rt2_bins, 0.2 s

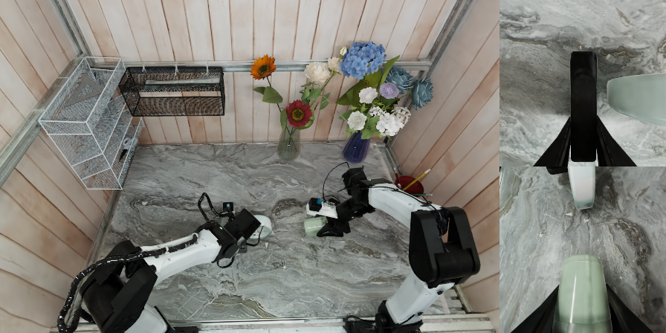R 300 -173 70, 0 60 -80, 100 -7 -6, 56. L 267 118 57, 48 3 -87, 4 -100 -2, 30. Camera -115 59 883, 64 -1 -77, -3 -100 -1

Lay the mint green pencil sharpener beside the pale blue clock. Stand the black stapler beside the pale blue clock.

0 131 142 123 145 124 130 211 128 128 128 128 128 128 255
